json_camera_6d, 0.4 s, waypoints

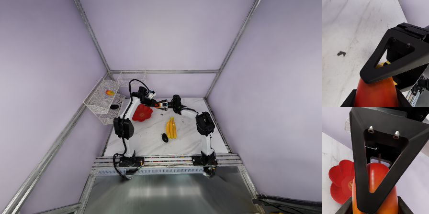R -28 -16 851, -99 0 14, 0 -100 2, 49. L -43 -15 835, 72 28 64, 66 0 -75, 43. Camera 872, 0 -64 -77
{"right": {"position": [-0.028, -0.016, 0.851], "rotation": [-0.136, -0.023, -0.990, 0.004, -1.000, 0.023], "gripper": 0.049}, "left": {"position": [-0.043, -0.015, 0.835], "rotation": [0.213, -0.959, 0.187, 0.663, 0.002, -0.749], "gripper": 0.043}}

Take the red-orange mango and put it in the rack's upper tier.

{"right": {"position": [-0.028, -0.016, 0.852], "rotation": [-0.153, -0.032, -0.988, 0.002, -0.999, 0.032], "gripper": 0.084}, "left": {"position": [-0.042, -0.015, 0.835], "rotation": [0.203, -0.962, 0.185, 0.659, -0.006, -0.752], "gripper": 0.000}}
